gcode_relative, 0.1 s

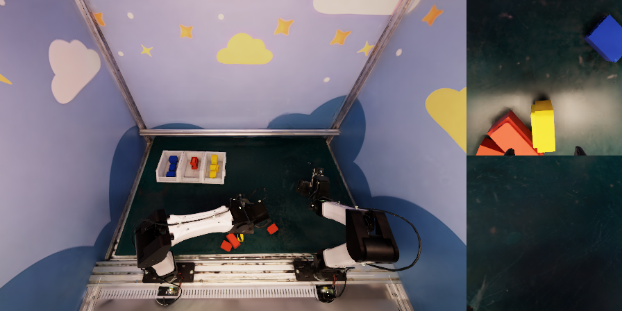R 369 -350 63, 76 -20 -62, -27 -96 -1, 97. L 156 15 102, 27 -4 -96, -4 -100 4, 40. Camera -113 48 908, 63 -1 -78, -1 -100 0

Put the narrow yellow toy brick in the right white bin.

T2 G91 G1 X-1.7 Y-1.8 Z-0.5 A0.0 B0.0 C0.3 S39.1
